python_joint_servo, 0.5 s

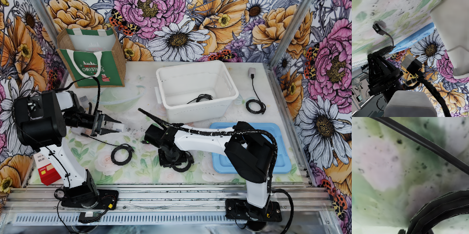R joints 63 111 74 -51 1 51, 158 10 22, 5 1 -100, 22 -98 0, 16. L joints 21 107 60 -80 64 -18, 256 238 115, 6 -94 -34, 85 -13 51, 34. Camera -162 -7 844, 55 2 -83, 6 -100 2
right.servo_j([1.099, 1.939, 1.289, -0.895, 0.023, 0.884])
right.gripper.move(0.016)
left.servo_j([0.363, 1.869, 1.043, -1.389, 1.110, -0.306])
left.gripper.move(0.034)

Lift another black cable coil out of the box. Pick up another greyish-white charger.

right.servo_j([1.100, 1.926, 1.252, -0.891, 0.019, 0.877])
right.gripper.move(0.000)
left.gripper.move(0.000)
